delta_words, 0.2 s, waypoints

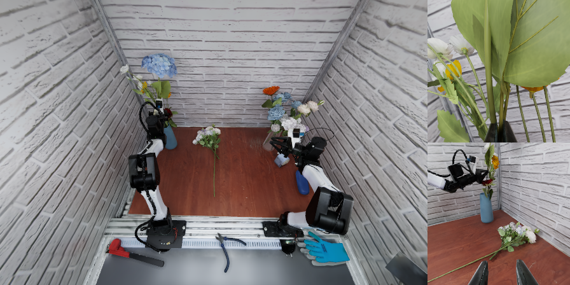R 312 584 481, -88 0 47, 47 2 88, 22. L -316 539 716, -12 -25 96, 94 27 19, 4. Camera 894, 1 78 63, 100 -1 0

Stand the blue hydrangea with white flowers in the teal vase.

R close 1 L up 2 tipaway 0 open 13
